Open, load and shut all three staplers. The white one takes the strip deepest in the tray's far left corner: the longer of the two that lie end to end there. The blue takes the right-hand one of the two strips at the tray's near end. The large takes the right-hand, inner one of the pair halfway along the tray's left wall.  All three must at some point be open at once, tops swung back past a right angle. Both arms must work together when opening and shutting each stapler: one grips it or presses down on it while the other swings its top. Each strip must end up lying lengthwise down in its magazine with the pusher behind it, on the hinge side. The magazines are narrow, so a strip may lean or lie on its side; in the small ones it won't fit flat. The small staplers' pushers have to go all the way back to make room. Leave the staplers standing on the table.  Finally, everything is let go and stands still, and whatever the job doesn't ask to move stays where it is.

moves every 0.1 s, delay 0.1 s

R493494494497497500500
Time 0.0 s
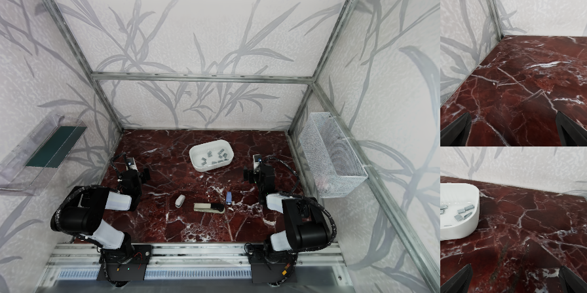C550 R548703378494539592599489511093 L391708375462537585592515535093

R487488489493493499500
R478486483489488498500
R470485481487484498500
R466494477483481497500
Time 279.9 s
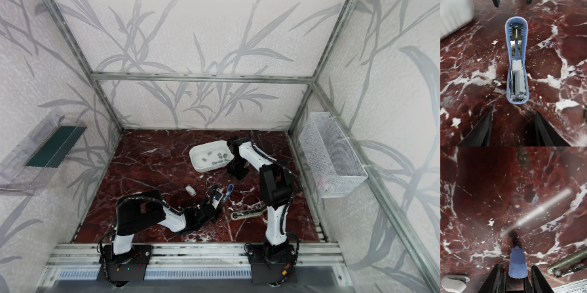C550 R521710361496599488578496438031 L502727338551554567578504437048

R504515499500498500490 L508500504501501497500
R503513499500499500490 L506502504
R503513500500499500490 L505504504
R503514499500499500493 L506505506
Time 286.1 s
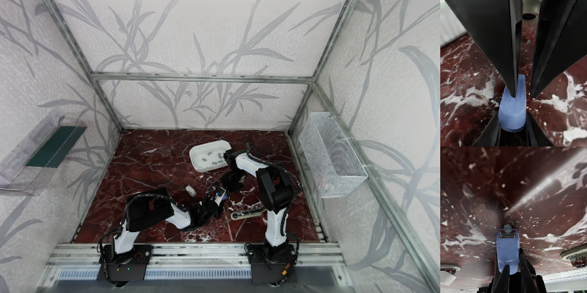C550 R511718345478594473572497431011 L507727343553549569579503438028

R497512497 L499508494498502502500
R498512496 L499508494498502502500
R498511496 L499508494498502502500
R498511496 L499508494498502502500
R498511496 L499508494498502502500
R498511496 L499507494498502502500
R498512496 L499507494498502502500
R498511496 L499508494498502502500
R496509498 L499507494498502502500
R494505500 L499508494498502502500
R494505500 L499508494498502502520
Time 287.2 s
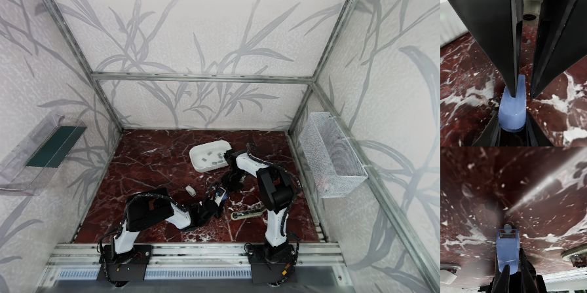C550 R511718345477593473572498431011 L507727343553549569579503439028

R493506501 L499507494498502502520
R493506502 L498508494498502503513
R493506502 L495508496499500503500
R493506502 L495508497499500503500
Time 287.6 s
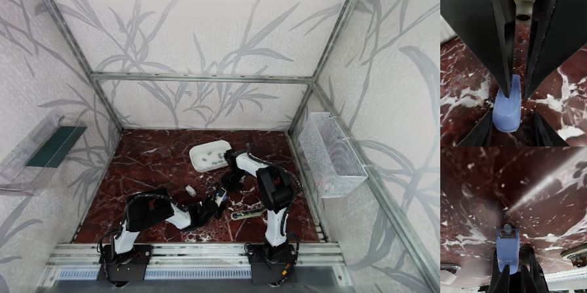C550 R511718345477593472572497431011 L508727342554549568577501437047

R493506501 L494508497499500503500
R497494505 L492496494499500503500
R502482508500501499500 L490484491499500503500
R516468513504504495500 L487472486499505503500
R530457513507508492500 L487460482500509501500
R541456511508510489500 L494458483502513497500
R544456509509511488500 L502459484503516495500
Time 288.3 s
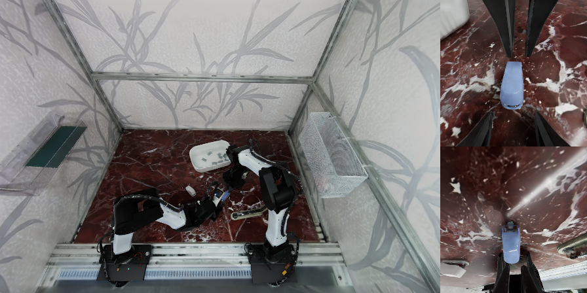C550 R515712348479595476569497428011 L503724338554556563574504433047

R540462508509510488500 L505467486503517494500
R540467505508510487500 L505473485504518495509
R541468504508511487500 L507472483504519493509
R539469505508510487500 L509471484505518492505
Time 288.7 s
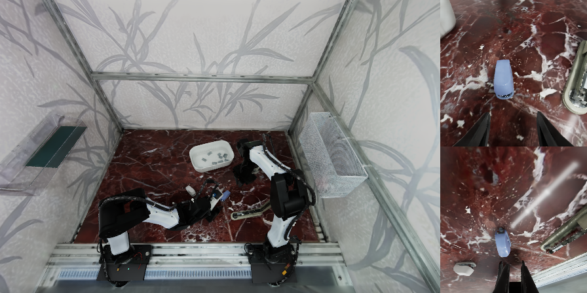C550 R527703350486598485561496421011 L501721334561559553563503423054

R540468502509511487500 L510471484505519491500
R541468500510511486500 L511472484505520490500
R538470497509511487500 L511472485506518490500
R540471493508511486500 L513471484506519489500
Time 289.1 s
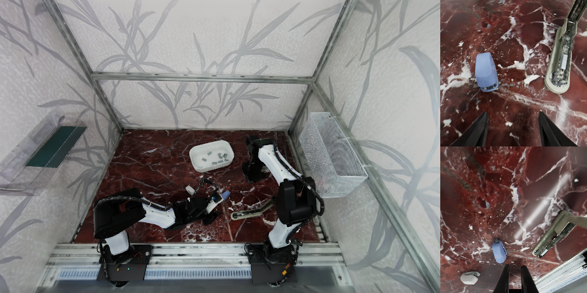C550 R538695351496600493553496415011 L501722328568562540550501413056

R542472490508512485500 L516469483506520488500
R538475490507511485500 L516468486507518487500
R540475486507512484500 L518471486507519487500
R541477482505512484500 L519474485507520487500
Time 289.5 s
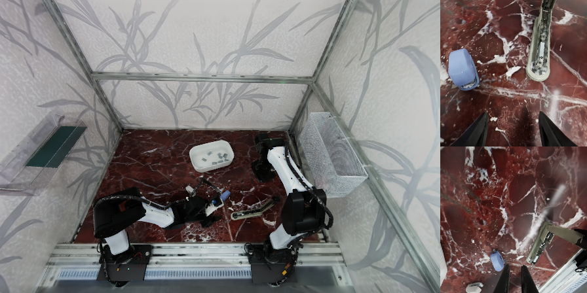C550 R548688349507600500544497410011 L501723323573562526535499406056

R539479481505512485500 L519476486507519487500
R541479479505512484500 L522482491506514488500
R541479477505512484500 L524486496506510488500
R541479477504511484500 L527485500507507488500
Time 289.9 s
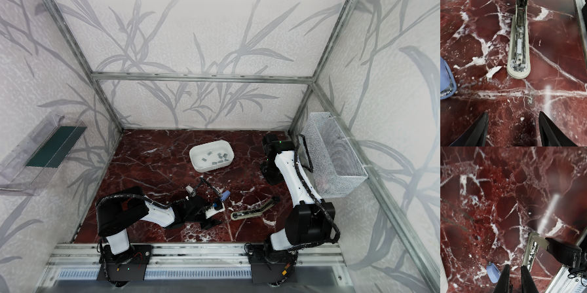C550 R558683344518598503534496406011 L503726319577562515521497402056

R543482476504511484500 L526476503508505487500
R544485475504511483500 L519476502506504489500
R543487475503510484500 L514476502506503490500
R532488484503507487500 L514476502506503490500
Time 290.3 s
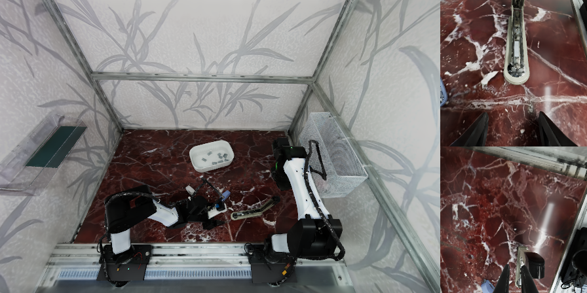C550 R570679336530595503523496403011 L506727319579560513518498402056

R524498490502504489500 L514476501506503490500
R519508493501502491500 L514476501505502490500
R517512494502502492500 L514476501505502490500
R516508498504502492500 L514476502505502490500
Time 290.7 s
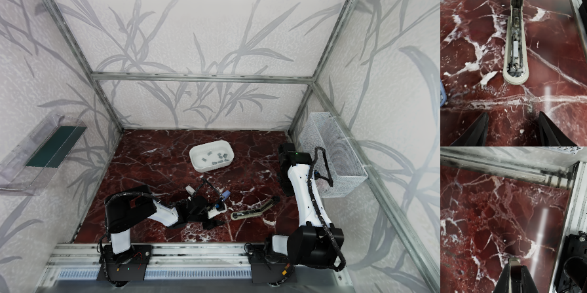C550 R576682331536593499517492402011 L506727319579560513518498402056

R513500502505501493500 L514476502505502490500
R511499504505501494500 L514476502505502490500
R509500505504501494500 L514476502505502490500
R508503504504500495500 L514476502505502490500
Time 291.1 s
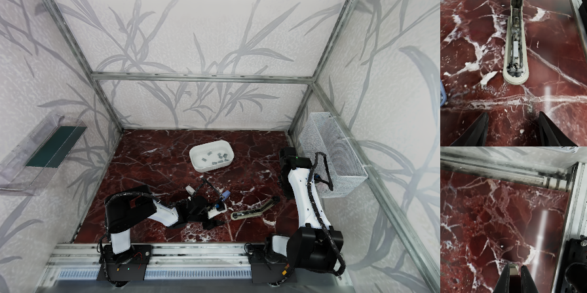C550 R577685330538593499516493402011 L506727319579560513518498402056

R507503503504500495500 L513477503505502490500
R507502504504500495500 L512478503505501491500
R507501504504501495500 L510482503505501493500
R507498504504501495500 L508484502504501494500
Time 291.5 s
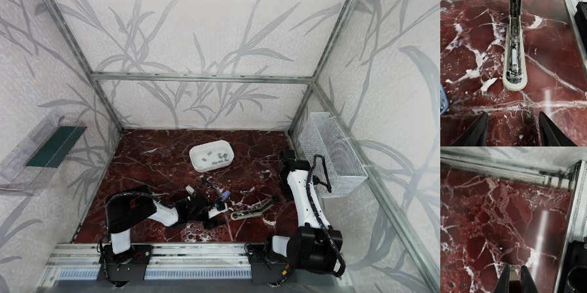C550 R578688330538593499516493402011 L507725319582556513517498401056

R507496504503501495500 L507485502504501495500
R507494503503501495500 L507486502504501495500
R507493503503501495500 L507486502504501495500
R507494503503501495500 L507486502503500495500
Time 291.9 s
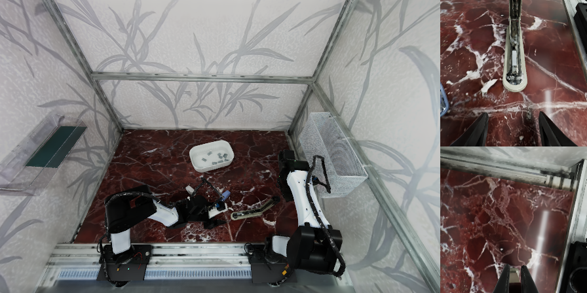C550 R578689330538593500516493402011 L507724319582556513516499401056

R507494503503501495500 L507486502503500495500
R506494503503501495500 L507486502503500495500
R506494502503501495500 L507486502503500495500
R507494502503501495500 L507486502503500495500
R507494502503501495500 L506487502503500495500
R506494502503501495500 L505489502503500496500
R506494502503501495500 L503492502502500498500
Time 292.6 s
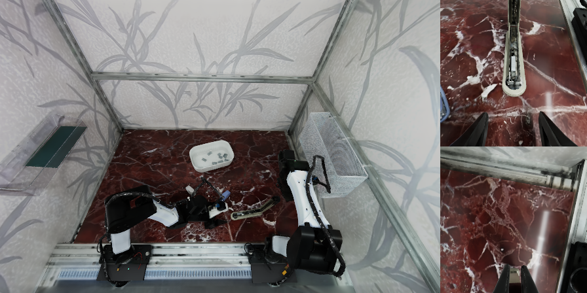C550 R578689330538593500516494402011 L509723319583554513516500401056

R506494502503501495500 L502494502
R506494502503501495500 L501495502
R506494502503501495500 L500496501
R506494501502501496500 L500496501
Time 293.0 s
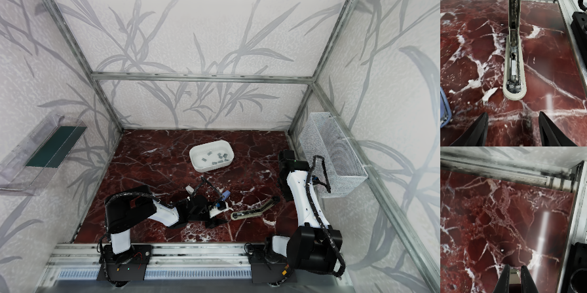C550 R578688331539592501516494401011 L509722320584553513516500401056

R504496501502501497500 L500496501
R502498501 L500496501
R501498501 L500496501
L499496501
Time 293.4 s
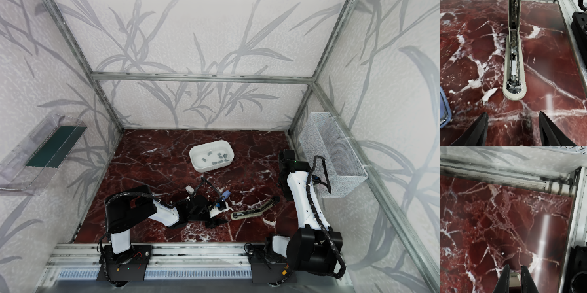C550 R579688331542591502516495401011 L509722320584553513516500401056

L500496501
L500497501
L499498500
L499498500
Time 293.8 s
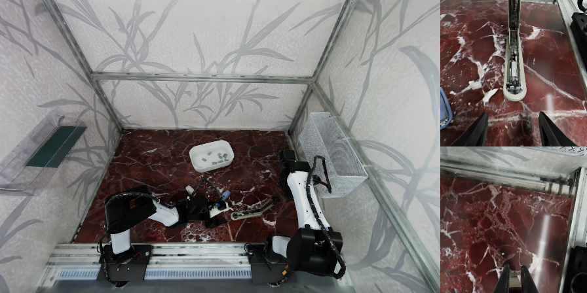C550 R579687331542591502515495401011 L510721320584552514516500401056

L499498500
R499509500 L504502501
R497518500 L510507501
R496525500 L515511501
R495525503500499500500 L515517502
R496517505 L508519502499498502500
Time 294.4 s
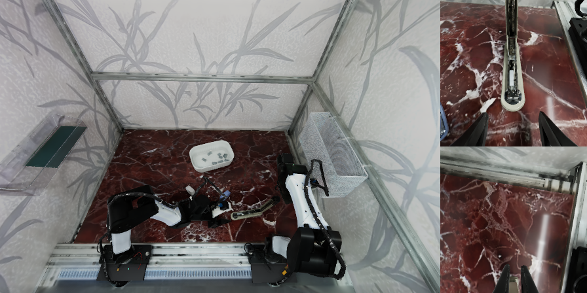C550 R579693329542591500515493401011 L514721320585551513514501401056

R498508506 L507517503499497501500
R499503505 L508515504500497500500
R499501503 L510514504
R499502502 L506512503499497501500
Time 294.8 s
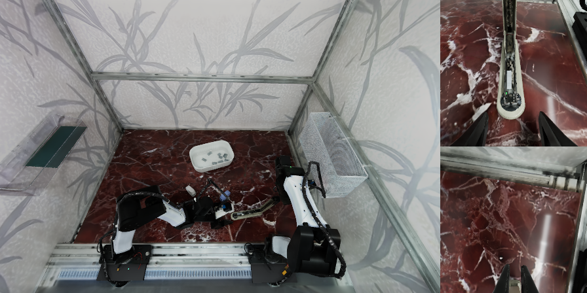C550 R579696330542591502515495401011 L516725319585552513514502401056

R498502501 L505511503499497501500
R498502501 L505512503499497501500
R498502500 L505515503499497501500
R499502500 L505516503499497502500
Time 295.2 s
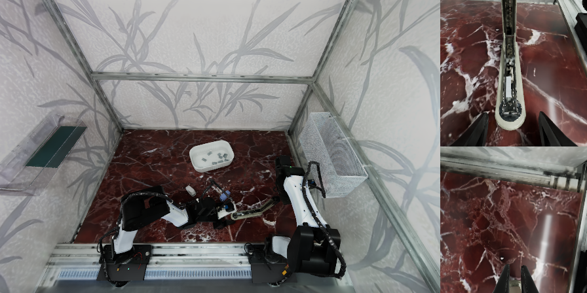C550 R579696330542591502515496401011 L519725320585551513514502401056

R499502500 L503514502499498501500
R498502500 L502511502
R499502500 L500510502498498501500
R499502500 L499510502498498501500
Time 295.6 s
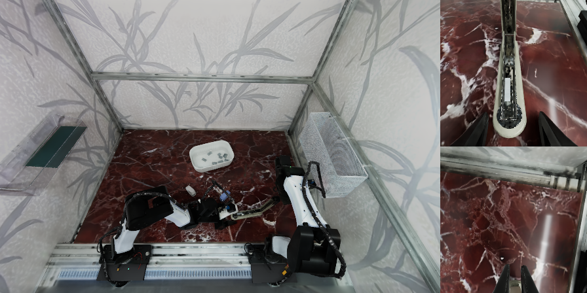C550 R579696330542591502515496401011 L520727320585551514514502401056

R498502500 L499510502498498501500
R498502500 L498511502498498502500
R499502500 L498511502498498502500
R499502500 L498511502498498502500
R499502500 L498511502498498502500
R499502500 L497512501498498502500
R499502500 L497510501499498502500
R499502500 L496510501499498502500
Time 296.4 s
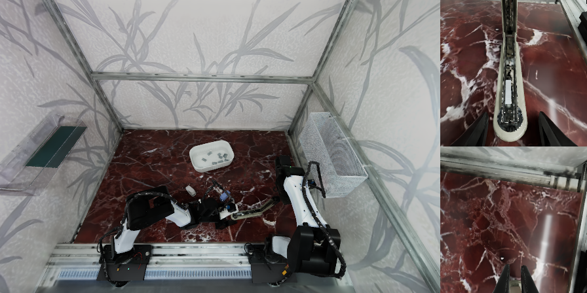C550 R579696330542591502515496401011 L521727320585550514515502401056

R499502500 L496510501499498503500
R499502500 L496510500499498503500
L496510500498498503500
L496510500498499503500
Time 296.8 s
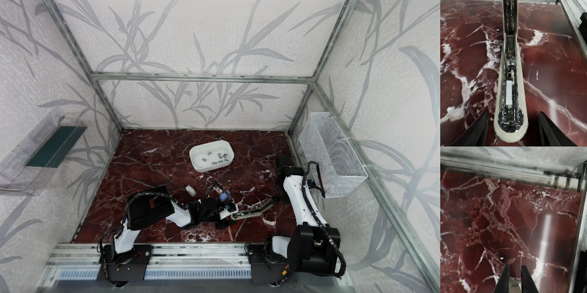C550 R578696331542591502515495401011 L521727320585550514515502401056

L496510500498499503500
L496510500499499503500
L496510500499499503500
L496510500499499503500
L496510500499499503500
L496510500499499503500
L496510500498499503500
L495510500498499503500
L495509499498499503500
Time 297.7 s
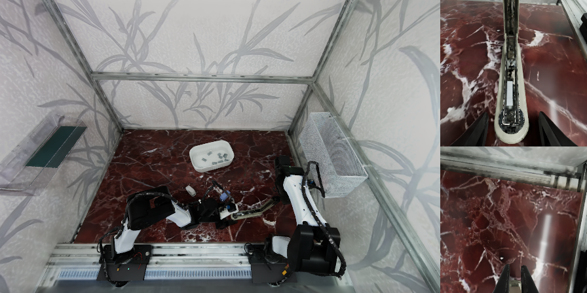C550 R578696331542591502515495401011 L522727321586549515516502401056

L495509499498499503500
L495509499498499503495
L495509499498499503495
L495509499497499503490
L495509498497500503490
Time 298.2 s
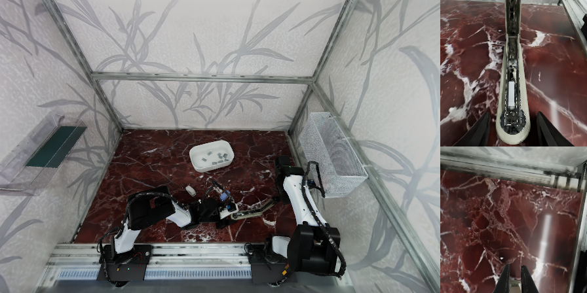C550 R578696331542591502515495401011 L522727321586549516517502401050

L495509497497500503490
L495509497497501503490
L495509496498501503490
L495509496498501503490
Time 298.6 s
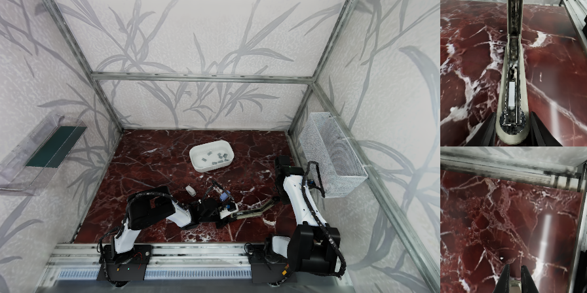C550 R578696331542591502515495401011 L522727321586549516517502402037

L495510496498501503495
L495509496498501503495
L495509496498501503495
L495509496498501503505
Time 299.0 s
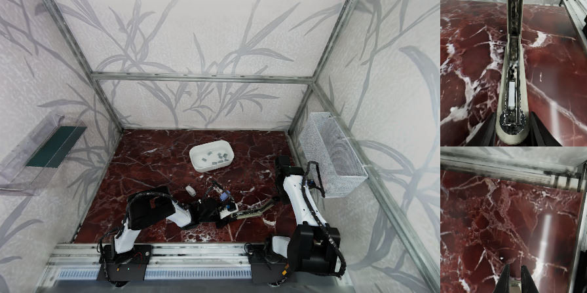C550 R578696331542591502515495401011 L522727321586549516518502402037

L495509496498501503500
L495509496498501503500
L495509496498501503500
L495509496498501503500
L495509496498501503500
L495509496498501503500
L495509497498501503500
L495509497498501503500
R491499498 L495509496498501503500
R483499497 L496509496498501503500
R473494494 L496509496498501503500
R470489491501504501500 L495509497498501503500
R458488490500505508500 L495509497498501503500
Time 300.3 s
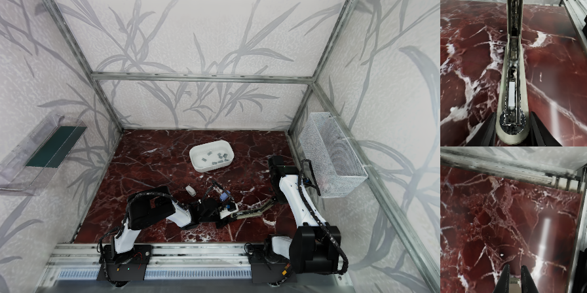C550 R574695331546589503519494402011 L522727321586549516517502402037

R453489489499506514500 L496508496498501503500
R460491490499507514500 L496509496498501503500
R459493489498508517500 L496509496498501503500
R455496487497507519500 L495509497498501503500
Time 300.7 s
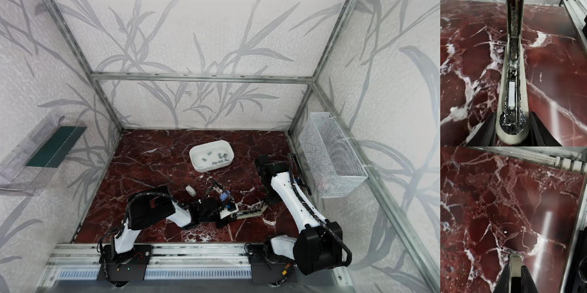C550 R562692330540591504521495402011 L522727321586549516517502402037

R460497488497506518500 L495509496498501503500
R457501488496506520500 L495509496498501503500
R455505488495506522500 L496509496498501503500
R456505489495505521500 L495509496498501503500
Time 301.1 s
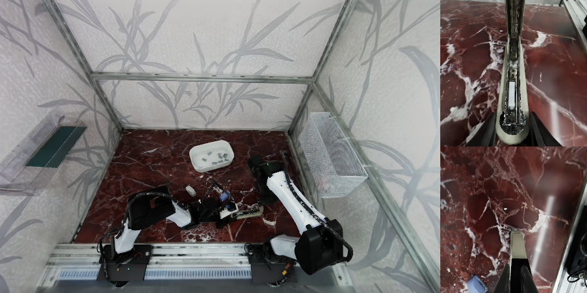C550 R553692328529596502519497402011 L522727321586549516517502402037

R457510491495504524500 L496509496498501503500
R459516492495504527500 L495509497498501503500
R459525492494504529500 L495508497498501503500
R459529492495503530500 L495509497498501503500
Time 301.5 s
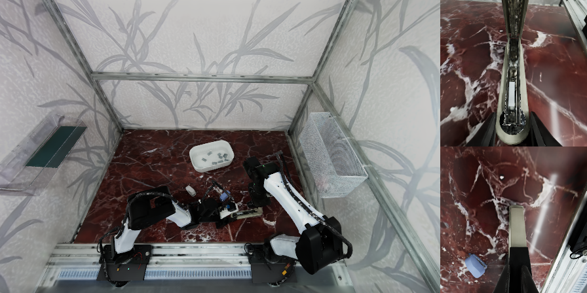C550 R541696325509600497519495402011 L522727321586549516517502402037

R462530495496503529500 L496509496498501503500
R467526499498502526500 L496509496498501503500
R472519503500502522500 L496509496498501503500
R477515505501501517500 L495509496498501503500
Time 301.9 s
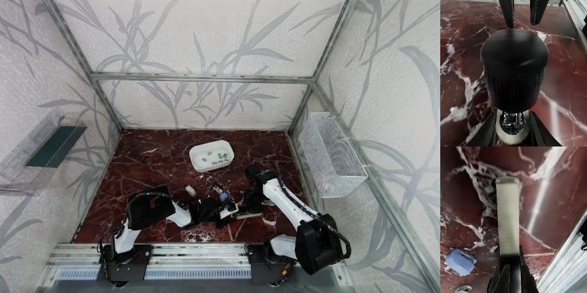C550 R533708322488599491517493402011 L522727321586549516517502402037

R481513505501501513500 L496508496498501503500
R485512504501500510500 L495508497498501503500
R488510503500501508500 L495508497498501503500
R490506503500501507500 L495509497498501503500
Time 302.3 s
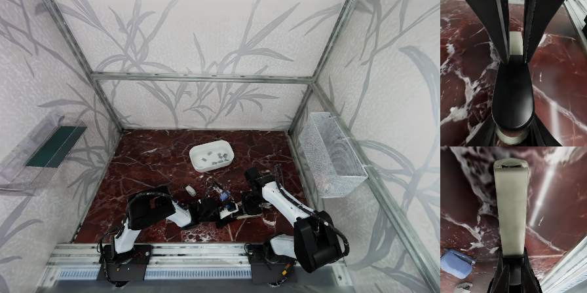C550 R530713322480598492518495402011 L522727321586549516517502402037

R491505502500501507500 L496509496498501503500
R492505501500501506500 L496509496498501503500
R493508499499501505500 L496509496498501503500
R493511499499501505500 L496509496498501503500
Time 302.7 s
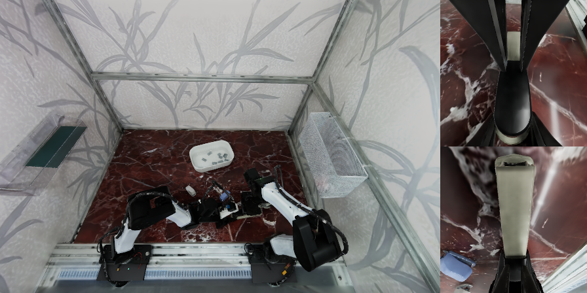C550 R530714323479598492518496402011 L522727321586549516517502402037

R493511499498501505500 L496508496498501503500
R494510499498501505500 L495509497498501503500
R494510500498501505500 L495509497498501503500
R494509500499501505500 L495509497498501503500
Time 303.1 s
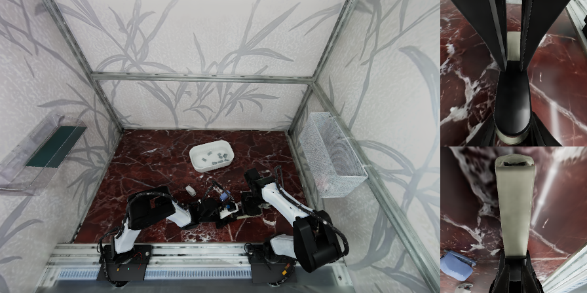C550 R530714323479597493517497402011 L522727321586549516517502402037

R494509500499501505500 L496508496498501503500
R493509500499500505500 L496509496498501503500
R494510499498500504500 L496509496498501503500
R494510499498500504500 L495509496498501503500
R494509500499500504500 L495508497498501503500
R494509500499500505500 L495509496498501503519
R494509500499500505500 L496509496498501503519
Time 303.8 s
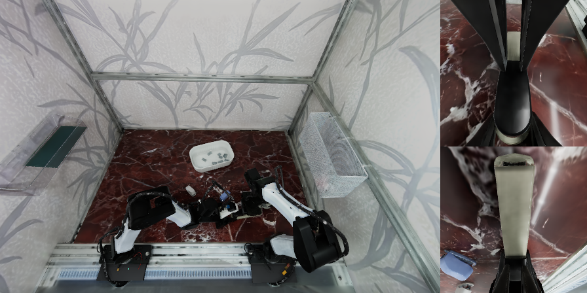C550 R530714323478597493517497401011 L522727321586549516517502401040

R494509499499500504500 L495509498498500504512
R494509500499500504500 L495509500499499504500
R494510499499500504500 L495509500499499504500
R494510499498500504500 L495509500499499504500
R497500500498500504500 L486499499499499505500
R500490500498500504500 L478488498499499505500
R504479501500500498540 L462475496498500510505
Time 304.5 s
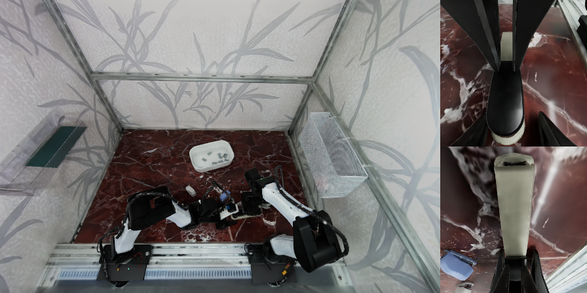C550 R530714323478597493517497402011 L521727319586549514515501401055

R508469501501501492540 L453461497498500513505
R510463503502501486531 L454451500499501512500
R513463501503502483511 L461445501502502509500
R517469497501504482505 L467456500502503507500
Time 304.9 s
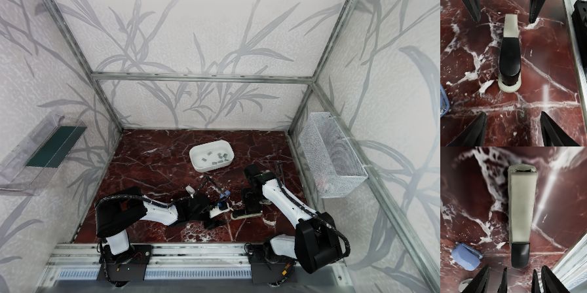C550 R531707325486599495519498402057 L506719318577562511516498401060

R520473495500505483500 L470468498502503507500
R516480495499505488500 L482477499502503504500
R510487495499504493500 L493479501504503500500
R506492496499504497500 L503478504505502496500
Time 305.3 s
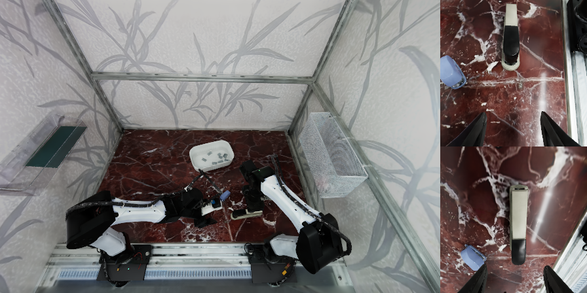C550 R534701325500600497518497402060 L496714317570570509515497401060

R502494497499503499500 L508474507506501493500
R500494498 L510471508507501491500
R499494499 L512470509507501490500
R499494499 L512469509507501490500
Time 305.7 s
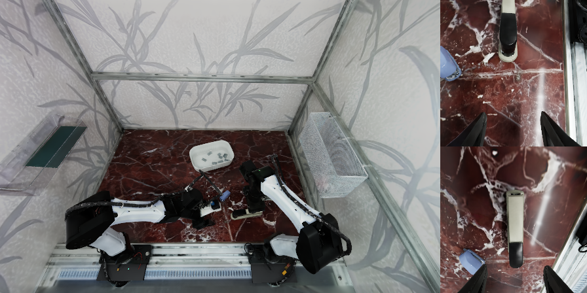C550 R536701324504600496516496401060 L494716315567574506514496401060

R499494499 L512469509507501490500
R499494499 L512470509508501490500
R499494499 L512470510508501490500
R499494499 L512469510508501490500
R499494500 L512469510508501490500
R499496500 L512469510507501490500
R499498499 L512469510507501490500
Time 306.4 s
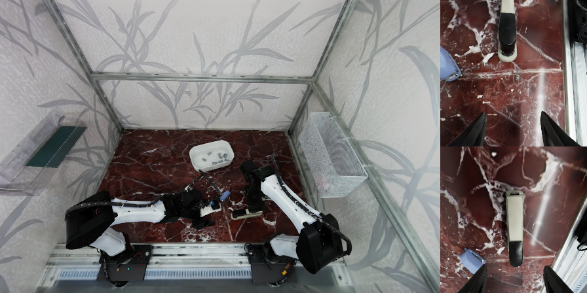C550 R536700324504600496515496401060 L494716315567574506514496401060

R499498499 L512469510507500490500
R499499500 L512469509508500490500
R499499500 L512469509508501490500
R498499500 L512469509507500490500
R498498500 L512469510507500490500
R498498500 L512469509508500490500
R498498500 L512469509508500490500
R498499500 L512469509507500490500
R498499500 L512469510508500490500
L512469510508500490500
R499499500 L512469509507500490500
L512469509507500490500
L512469509508500490500
R498499500 L512469510508500490500
R498499500 L512469510508500490500
R498499500 L512469510508500490500
L512469509507500490500
L512469509508500490500
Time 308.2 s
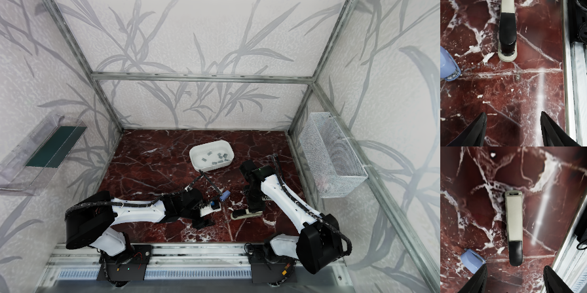C550 R536699324504600496515495401060 L494715315567574506514496401060

L512472509507500491500
L511475509507500492500
L511476509506500492500
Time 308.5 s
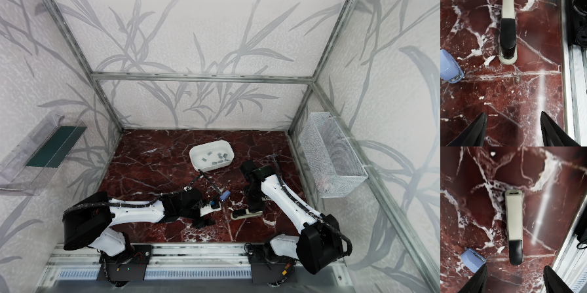C550 R536699324503600496515495401060 L494714315568573507514496401060

done
